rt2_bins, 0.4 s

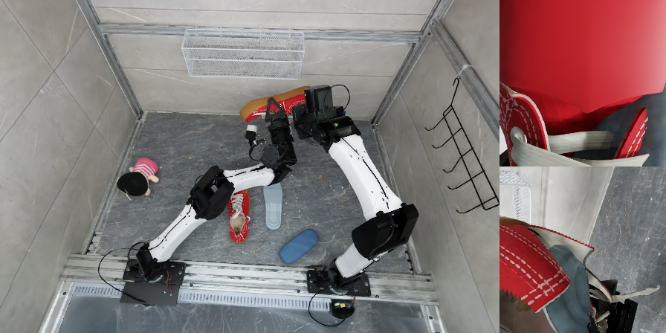R 432 -144 333, 78 22 -59, -54 -24 -80, 4. L 479 -67 327, 88 28 39, -45 20 87, 85. Camera -174 -27 938, 56 3 -83, 6 -100 0

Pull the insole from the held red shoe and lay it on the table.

0 127 129 128 127 129 128 255 128 128 128 127 128 128 132
